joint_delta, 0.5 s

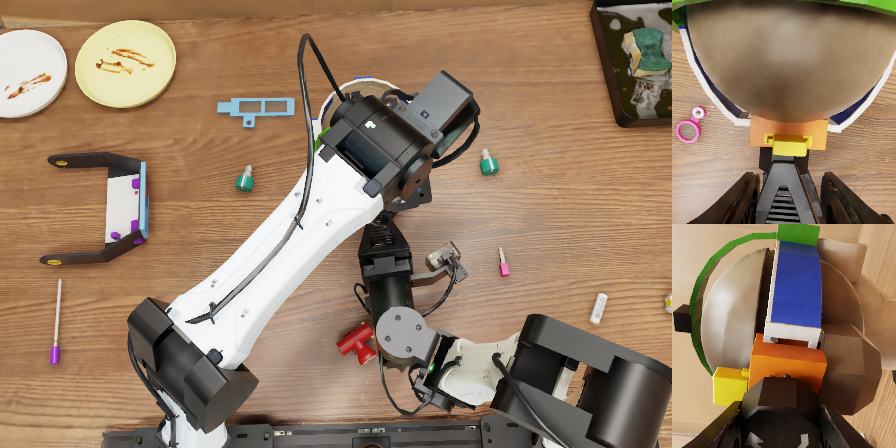R joints 61 101 22 76 56 86, 294 -14 160, 100 9 0, 1 -10 -99, 36. L joints -45 111 117 -85 -13 -51, 309 -10 233, 30 1 -95, 10 -99 2, 31. Camera 36 34 888, 33 1 -94, -3 -100 -3

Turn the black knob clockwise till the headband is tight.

R500500500499499492489 L500500500500500500501
